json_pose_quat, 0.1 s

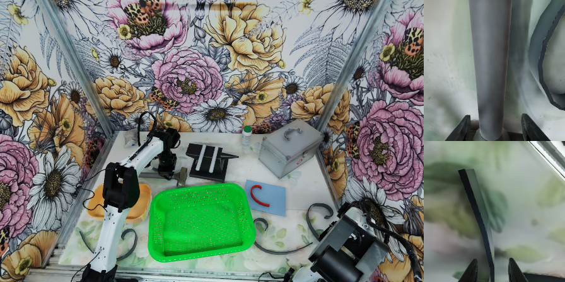R 158 -476 22, 0 1 -100, -59 81 1, 31. L 457 157 37, 1 0 -100, 100 -3 1, 53. Camera -117 -58 877, 68 2 -73, 2 -100 -1
{"right": {"position": [0.158, -0.476, 0.022], "rotation": [0.000, 0.310, -0.951, -0.004], "gripper": 0.031}, "left": {"position": [0.457, 0.157, 0.037], "rotation": [0.003, 0.718, 0.696, 0.002], "gripper": 0.053}}

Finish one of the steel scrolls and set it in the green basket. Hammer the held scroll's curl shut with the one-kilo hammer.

{"right": {"position": [0.161, -0.475, 0.018], "rotation": [-0.005, 0.314, -0.949, -0.001], "gripper": 0.030}, "left": {"position": [0.456, 0.159, 0.018], "rotation": [-0.005, 0.721, 0.693, 0.000], "gripper": 0.052}}
